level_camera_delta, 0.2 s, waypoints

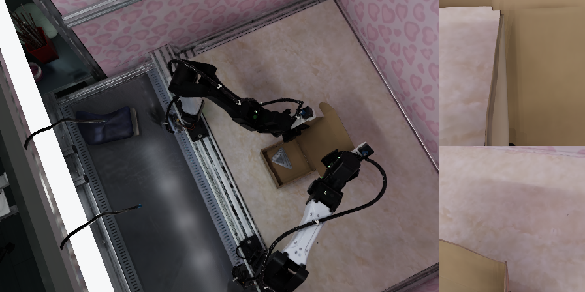R 411 1171 234, 52 61 59, 66 15 -73, 0. L 306 1264 354, 88 46 10, 18 -14 -97, 1. Camera 1386, 0 98 22, 100 0 0

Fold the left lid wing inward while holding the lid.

R502501505489524495501 L504502498513476507499
